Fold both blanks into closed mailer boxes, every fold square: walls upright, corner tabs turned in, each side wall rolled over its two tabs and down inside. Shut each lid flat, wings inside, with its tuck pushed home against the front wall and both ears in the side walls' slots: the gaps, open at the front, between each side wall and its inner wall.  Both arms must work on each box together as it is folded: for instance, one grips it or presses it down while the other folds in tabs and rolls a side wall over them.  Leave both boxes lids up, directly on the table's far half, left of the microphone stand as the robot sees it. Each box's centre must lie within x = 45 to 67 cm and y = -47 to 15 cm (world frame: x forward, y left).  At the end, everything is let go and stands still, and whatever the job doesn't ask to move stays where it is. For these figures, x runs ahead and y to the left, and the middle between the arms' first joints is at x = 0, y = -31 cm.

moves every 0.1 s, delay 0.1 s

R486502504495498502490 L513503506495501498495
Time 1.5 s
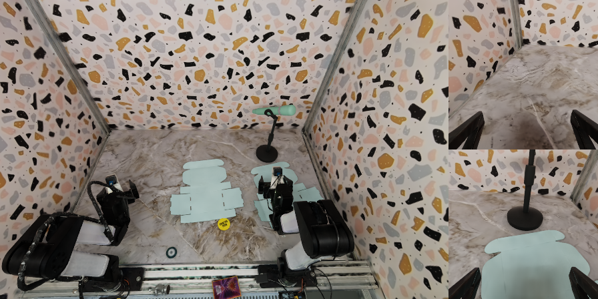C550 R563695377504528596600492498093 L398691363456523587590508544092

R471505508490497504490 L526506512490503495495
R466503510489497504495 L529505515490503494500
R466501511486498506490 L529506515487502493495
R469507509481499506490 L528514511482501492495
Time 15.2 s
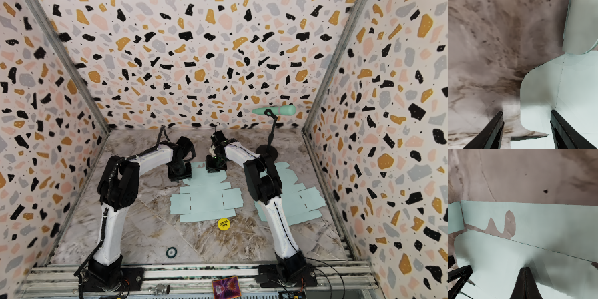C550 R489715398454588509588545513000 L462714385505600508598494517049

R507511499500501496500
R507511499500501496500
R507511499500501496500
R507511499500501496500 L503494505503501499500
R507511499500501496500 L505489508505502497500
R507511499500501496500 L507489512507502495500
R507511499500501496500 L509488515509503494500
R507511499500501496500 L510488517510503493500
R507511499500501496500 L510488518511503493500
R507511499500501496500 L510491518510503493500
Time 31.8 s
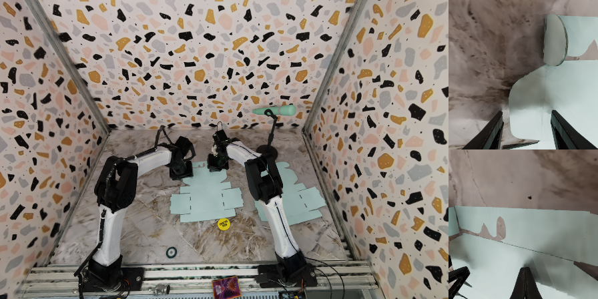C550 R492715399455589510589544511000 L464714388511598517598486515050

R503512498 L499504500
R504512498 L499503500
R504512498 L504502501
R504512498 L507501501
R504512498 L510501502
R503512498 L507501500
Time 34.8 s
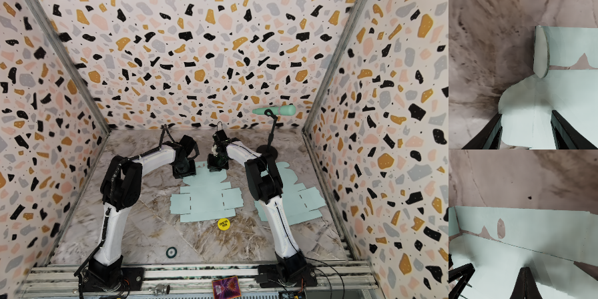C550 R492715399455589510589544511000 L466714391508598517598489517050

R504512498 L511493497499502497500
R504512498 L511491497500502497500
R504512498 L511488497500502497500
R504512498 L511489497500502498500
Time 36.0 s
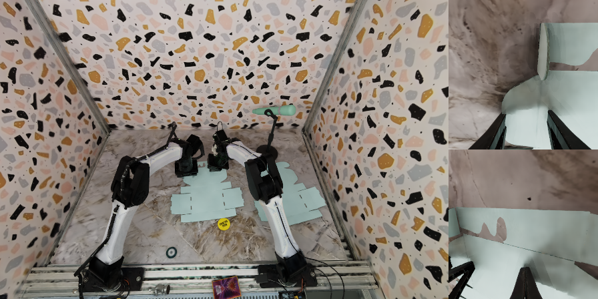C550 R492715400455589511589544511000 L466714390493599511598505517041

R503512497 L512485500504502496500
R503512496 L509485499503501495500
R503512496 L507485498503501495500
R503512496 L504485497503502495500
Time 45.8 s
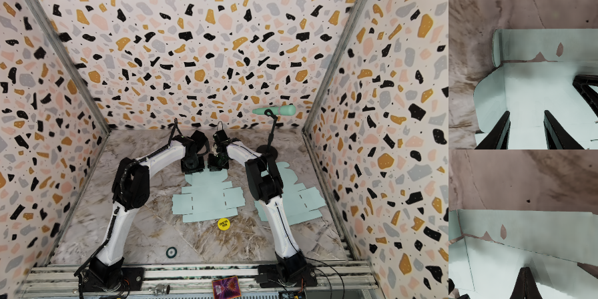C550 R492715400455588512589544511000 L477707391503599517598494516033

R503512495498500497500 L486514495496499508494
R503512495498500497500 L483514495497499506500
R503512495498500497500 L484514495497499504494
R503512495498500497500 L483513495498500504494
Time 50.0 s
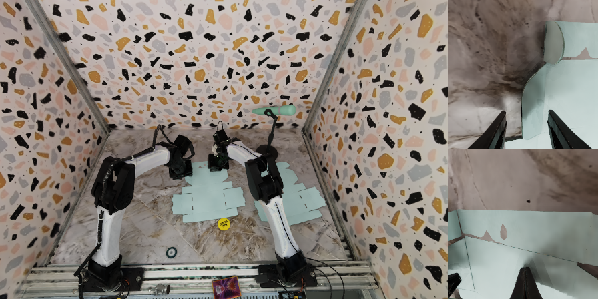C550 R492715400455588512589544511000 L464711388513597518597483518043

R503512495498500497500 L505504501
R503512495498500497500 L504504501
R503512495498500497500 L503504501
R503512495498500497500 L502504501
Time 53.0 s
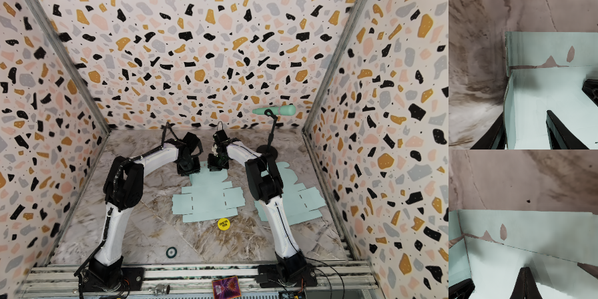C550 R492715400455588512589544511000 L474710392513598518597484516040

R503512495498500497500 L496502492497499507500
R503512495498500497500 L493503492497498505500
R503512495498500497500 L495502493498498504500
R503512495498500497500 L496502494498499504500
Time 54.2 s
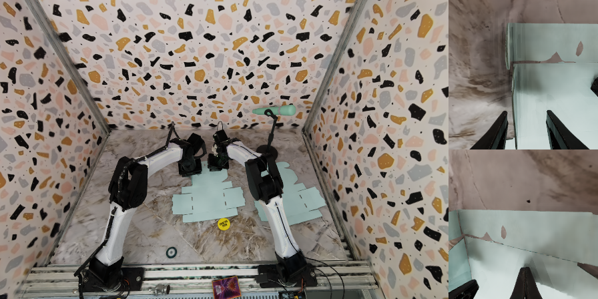C550 R492715400455588512589544511000 L473711390506599515598491517040

R503512495498500497500
R503512495498500497500 L500497501
R503512495498500497500 L500497501
R503512495498500497500 L501497501
R503512495498500497500 L498497501500500503489
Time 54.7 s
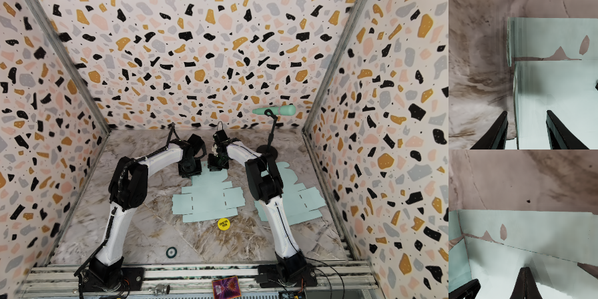C550 R492715400455588512589544511000 L473712389506599515598492517040

R503512495498500497500 L495497501499500506489
R503512495498500497500 L492497500499500508485
R503512495498500497500 L491499501499500509491
R507498496498500497500 L492505499498500508475
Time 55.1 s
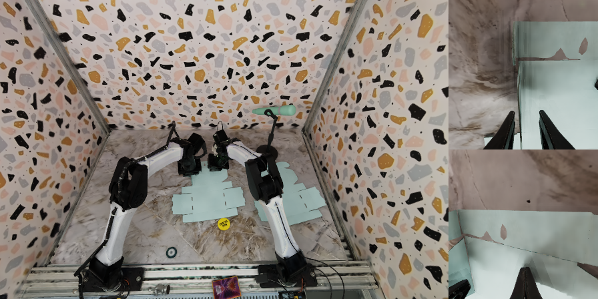C550 R492715400455588512589544511000 L472709390501599516598496517021

R511484496498500497500 L494507499498500506480
R512480497498500497500 L497507500498500504495
R520477497498499497500 L498507501498499503500
R526474500 L498507502
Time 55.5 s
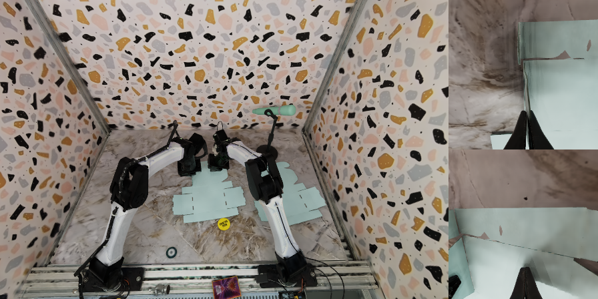C550 R493715399457590510590542510000 L471709389498599515599499517001

R529472504 L498507502
R527471504 L497507501
R523468503 L498507501
R517467502503499500500 L499507500
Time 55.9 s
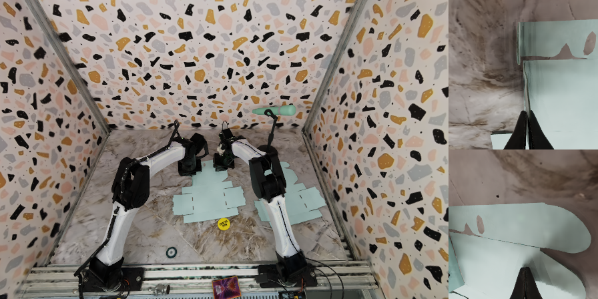C550 R501715400458590508591541509000 L471709389496599514599501517001

R513465502504498501500 L499506500
R511464502504498501500 L499506500
R510462503505498502500 L499506500
R510461504505499502500 L499506500
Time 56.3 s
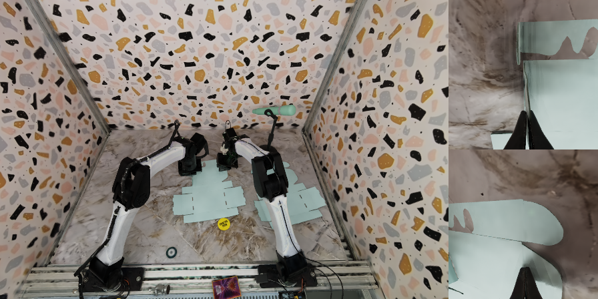C550 R504715400459591506591540508000 L471709389496599514599501517001

R510460505505499502500 L499506500
R507461504505499503500 L499506500
R505463504505499503500 L499506500
R502463504506499503500 L499506500
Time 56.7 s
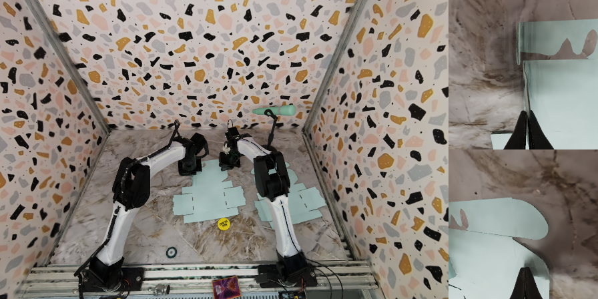C550 R507714400460591506591540508000 L471709389496599514599501517001

R500463504506498503500 L499506500
R500464503505498503500 L499506500
R500465503505499503500 L499506500
R500468504505499503500 L499506500
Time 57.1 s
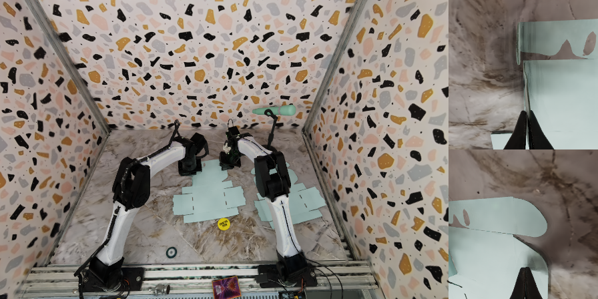C550 R507711400460591507591540509000 L471709389496599514599501517001

R499475504504499503500 L499506500
R499488502 L499506500
R499501499 L499506500
R499508497 L499506500
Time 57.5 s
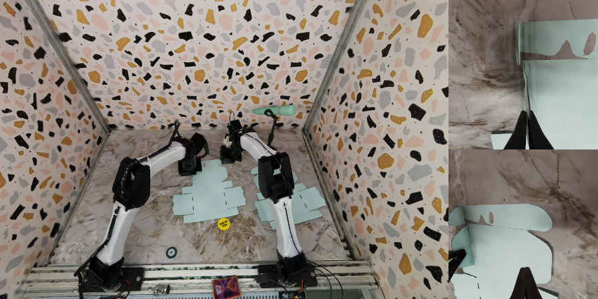C550 R507703402457590511590542512000 L471709389496599514599501517001

R499508498 L499506500
R499508498 L499506500
R500507499 L499506500
R500508499 L499506500
R500507499 L499506500
R500507499 L499506500
R500507499 L499506500
R500507499 L499506500
R502504485501495497514 L487503500500502500500
R504500470503489494508 L475499500500503500500
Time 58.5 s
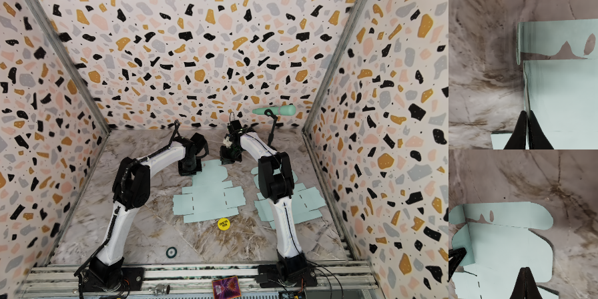C550 R507704401457590510590542512003 L471709389496599514599501517001

R505494466504488493500 L471498499499504500500
R503473469510484493500 L460499502499504502500
R501461472515480493505 L452500503499504503500
R503463467516477492511 L447500498499506504500
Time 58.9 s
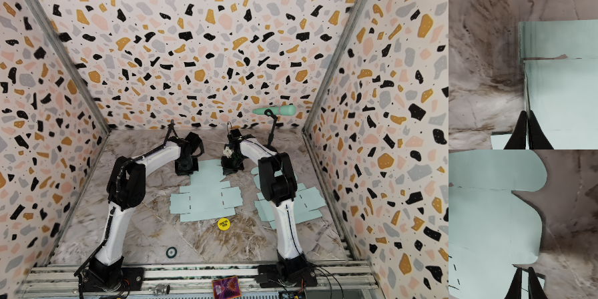C550 R509707388462593502590536524008 L466709390501599515599496514001

R506470463514476490509 L444500494499507505500
R500500500500500500500 L500500500500500500500
R500500500500500500500 L500500500
R500502504 L509500501
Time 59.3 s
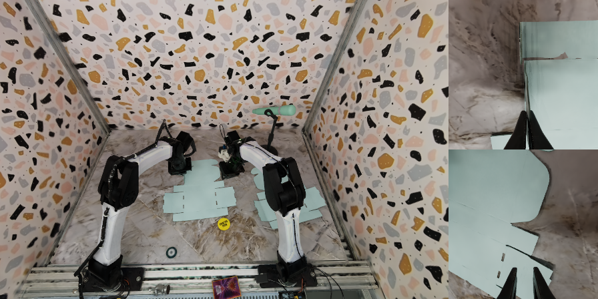C550 R509704382465594503587532537017 L461709392501599515599497515001

R503497497 L507500497
R501494498 L507500497
R501493499 L507500497
R501493499 L507500497
R502484488503495498523 L498494496
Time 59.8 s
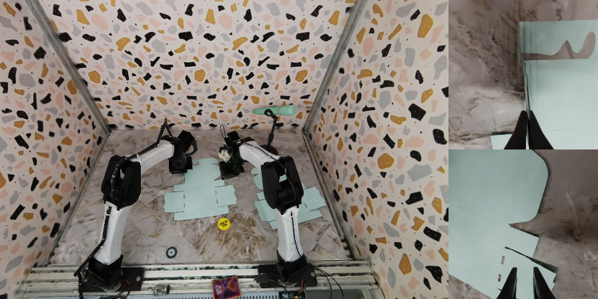C550 R509705381465594502588532537017 L461709392500599515599497515001

R504474476505489495523 L490488494
R505471474506488494512 L487486494
R505470473508484493500 L480487491500504499500
R505477472509482491500 L473487490500507500500
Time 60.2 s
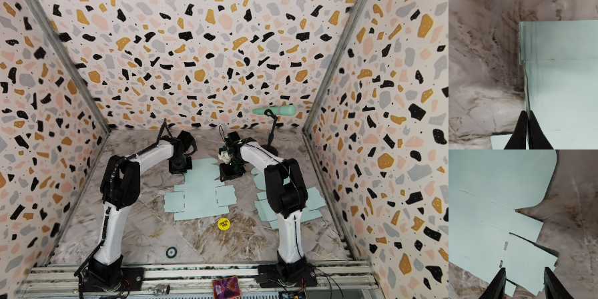C550 R510699375467595503584528546039 L461709392502599516599495515001

R508484468508479489500 L474486486499512501500
R509486467508478488500 L479485484499516501500
R510484469509478488500 L483488480500514501500
R511483470510478488500 L483490475500512501500
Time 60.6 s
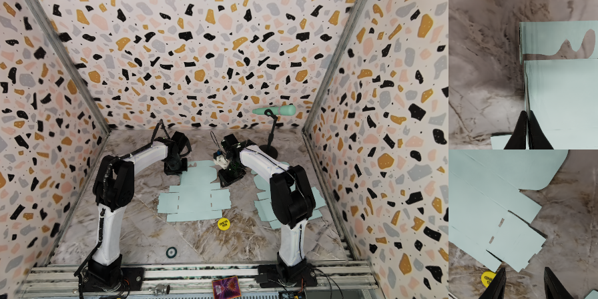C550 R511695365475597503575517564039 L456709389504599516600495506001

R511483470510478488500 L485495479499508501500
R511483470510478487500 L489500486499506501500
R510486474510477487500 L492499491499504501514
R510488478510478487500 L491499491498504501513
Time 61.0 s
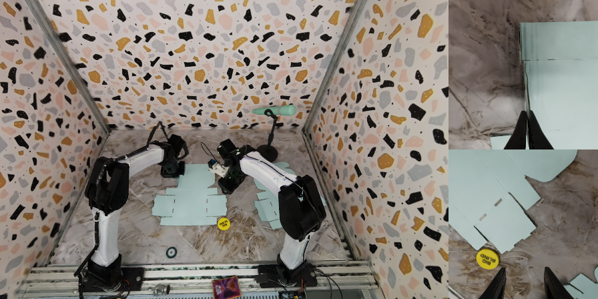C550 R512690356483598508559504581039 L455710386505599516600495501004

R510497487507484490500 L492498492498503501522
R509505494505491493500 L495491499501502500513
R508506499503496495500 L495475501502502499507
R505502501503498497500 L495461501
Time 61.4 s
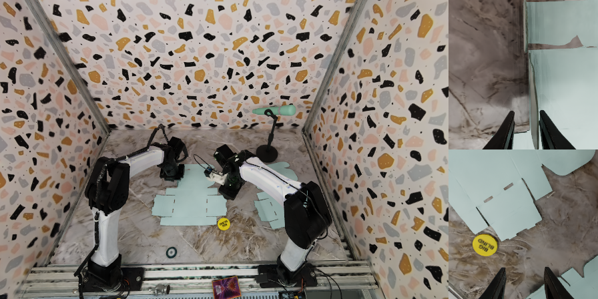C550 R514692351489599509548498588039 L453712383503599512600497500026

R502497504504499498500 L496451502
R501496504503500499500 L499443505504501498500
R490500494505496497500 L500447493504501494494
R478503486506491495500 L499453480502500490494
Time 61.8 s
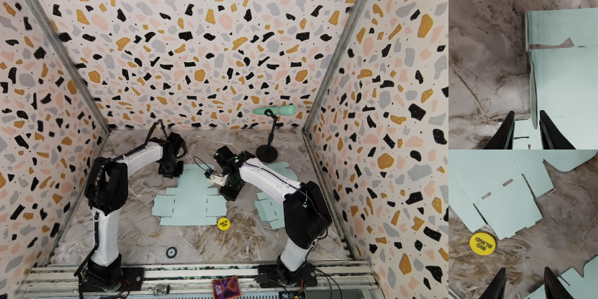C550 R514692352490599510547496588039 L453704384503599512600497499024

R468506478507488494500 L499457470501499487500
R477504484505492495500 L500466476501499489500
R479507487505494495500 L504477480502500488492
R478510487506494494500 L508486482503500486492
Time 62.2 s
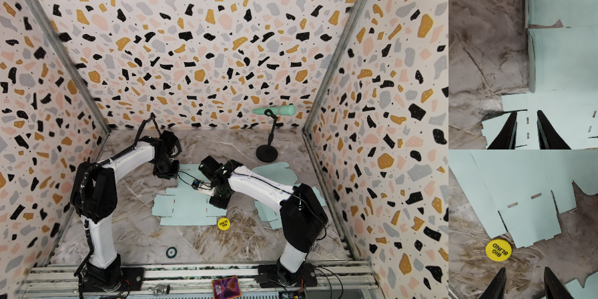C550 R504693344491599513532491594039 L452698376510599510599490500017

R472513483507492493500 L509490480504499484500
R477512486505494494500 L509484490506499486500
R477511488505494493500 L511480494508499484495
R475509489506494493500 L513481494509499482495
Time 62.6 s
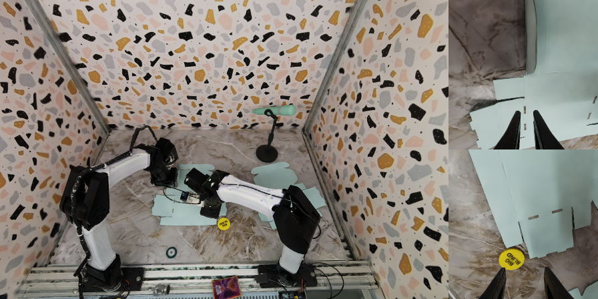C550 R497696337495599516520486597039 L453701369519598507598481501010

R470508487507492493500 L511484488507499482500
R466510482508489493500 L513486486507499481494
R467513483508489493500 L515487487508499479494
R473512489508491494500 L514487490508499481500
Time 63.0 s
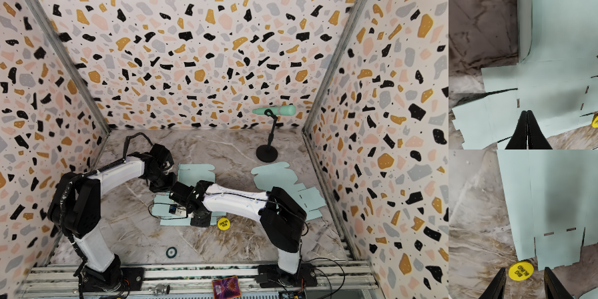C550 R487700329499598520505480598039 L454703361531595508595469503000

R484522499507496496500 L514494494509499483500
R494529507505499498500 L514499499510499486500
R500530511504501499500 L512501500510500488500
R503527510503502498500 L511501507509500490500
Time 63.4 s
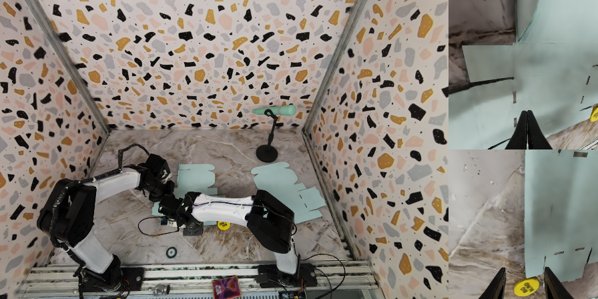C550 R483707327500597523499477597039 L455709355538592509592461505000

R501519510503502499500 L511498513510501491500
R500512509503501499500 L511498515509501492500
R501510508503501499500 L509501511507501493500
R503512507502501498500 L507503509505501494500
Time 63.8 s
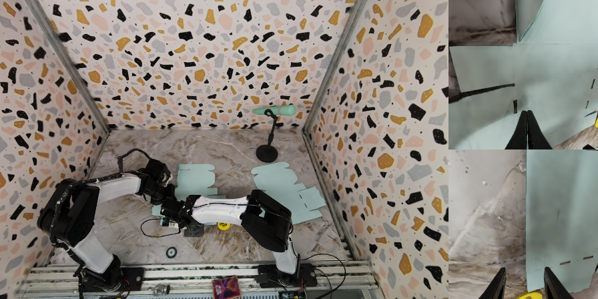C550 R482710328498597524500476597039 L456713357541590513591458503000

R505514506502501497500 L506501507505501495500
R505513506502501497500 L506496508505501495500
R505512505502502496500 L505498506504501496500
R504511505502502497500 L503502505503501496500
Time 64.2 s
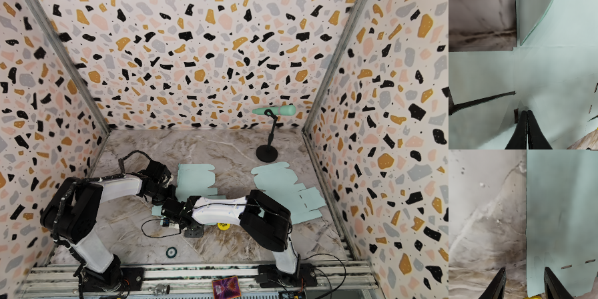C550 R482712328498597524500476597039 L457714358543589514590456502000

R504511505502502497500 L502504504503500497500
R504511505502501497500 L501506503503500497500
R505510505501501497500 L501506503503500498500
R505509505501501497500 L500506503503500499500
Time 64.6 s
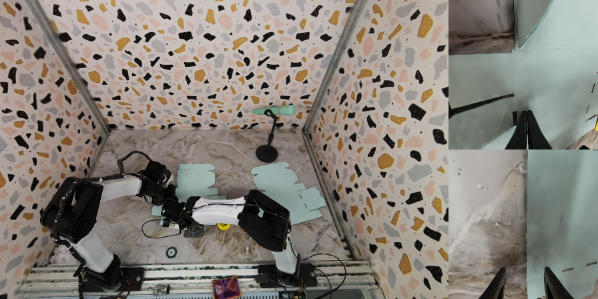C550 R482713328498597525500475597039 L457714358546588514588453502000

R505508504501502497500 L500506503
R506508504501502496500 L500506502
R506508504501502496500 L499506502
R505506504501501497500 L499506502
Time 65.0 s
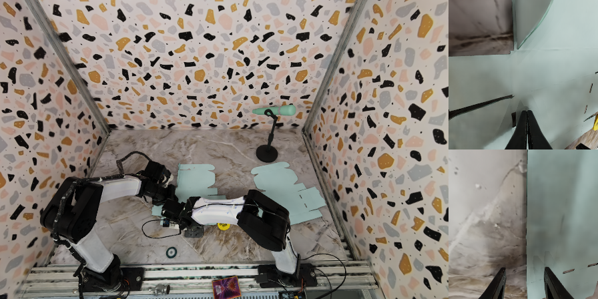C550 R482714329499597525500475597039 L457714358547587515588452502000

R504503503 L499506502
R502500502 L499506502
L499506502
L499506502
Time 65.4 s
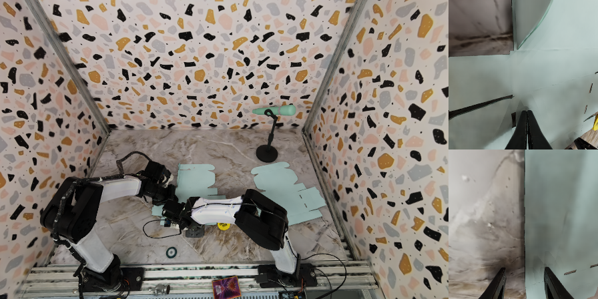C550 R483715330501597525500475597039 L457714358547587515588452502000

L499506502
L499506502
L499506502
R503496503 L499508502
R506493507501499500500 L499510502
R506494512 L499510502
R505495515 L499510502
R503496515 L498510501
R499497513 L498510501
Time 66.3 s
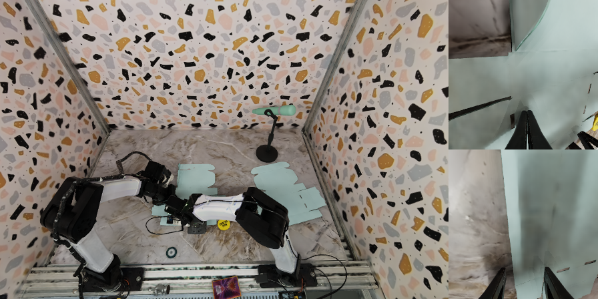C550 R485715334503597526501474597039 L458714358548587516587452502000

R496497509 L498510501
R494497507 L497510501
R493497505 L497510500
R493497505 L496510499
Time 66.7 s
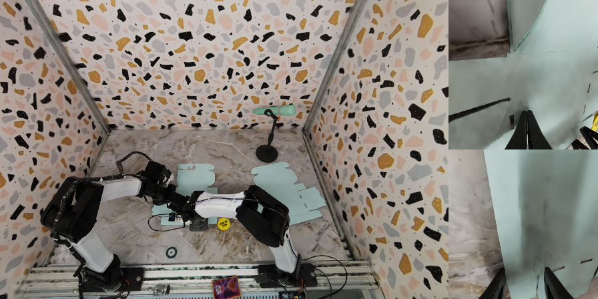C550 R486715336503597526499474597040 L458714359548586516587451501000

R492495505 L496510499
R492493505 L496510499
R492491504 L496510499
R492488504 L496510499
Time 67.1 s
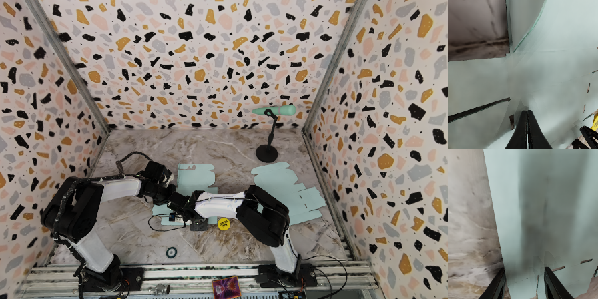C550 R487715336503597526499474597040 L458714359548586516587451501000

R492486505 L496510498500500503500
R492484506 L496510498500500503500
R492482508 L496510498500500503500
R492481509500499503500 L496510498500500503500
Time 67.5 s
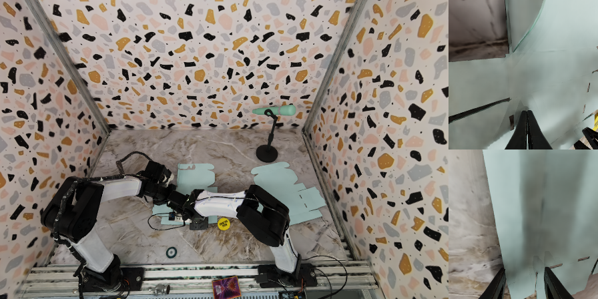C550 R487713336504597525499475597040 L458714359549586516587451501000

R491481510500499503500 L496510498500500503500
R491483509500500504500 L495510498500500503500
R491484509501500504500 L495510497500500503500
R492486509501500504500 L495510497500500503500
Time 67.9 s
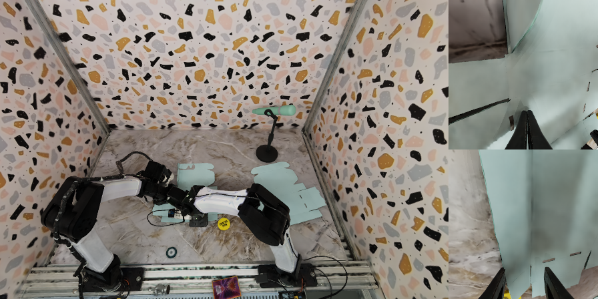C550 R486711338504597525499475597040 L458714359549586517587450501000

R492486509501499504500 L495510497500500503500
R492487508501499503500 L495510497500500503500
R492488506500499503500 L495510497500500503500
R492489504500499503500 L495510497500500503500
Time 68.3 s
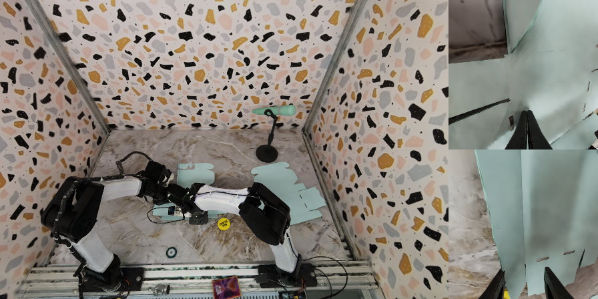C550 R486709340503597526499474597040 L458714359549586517587450501000

R493491502 L495510497500500503500
R494493501 L495510497500500503500
R494493501 L495510497500500503500
R494494501 L495510497500500503500
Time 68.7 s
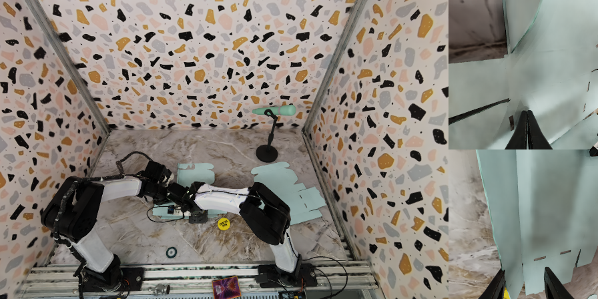C550 R485708340503597526499474597040 L458714359549586517587450501000

R496495500 L495510497500500503500
R497497499 L495510497500500503500
L495510497499500503500
L495510497500500503500
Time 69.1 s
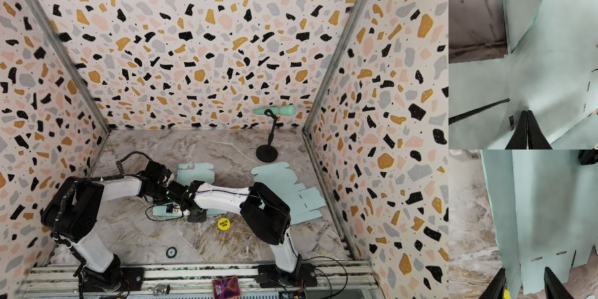C550 R484707341501597526499474597040 L458714359549586517587450501000

L495510497500500503500
L495510497500500503500
L495510497499500503500
L495510497500500503500
R504494490500498500500 L495510497500500503500
R507489480500496500500 L495510497500500503500
R507498482501496500500 L495510497500500503500
